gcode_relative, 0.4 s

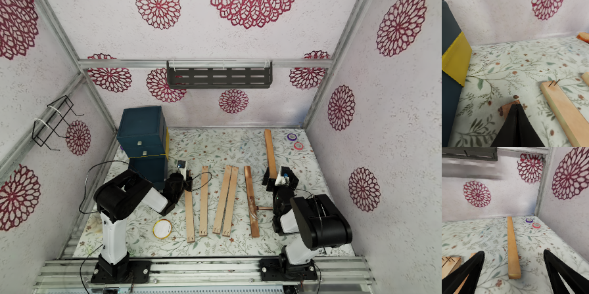R 350 -316 143, 98 -18 -7, -18 -98 1, 93. L 414 103 37, 90 -19 -39, -21 -98 -1, 0. Camera -111 -55 872, 64 -1 -77, -1 -100 0

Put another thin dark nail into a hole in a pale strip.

T1 G91 G1 X0.0 Y0.0 Z0.0 A0.0 B0.0 C0.0 S93.6
T2 G91 G1 X-0.5 Y0.1 Z-0.7 A0.0 B0.1 C0.0 S0.0
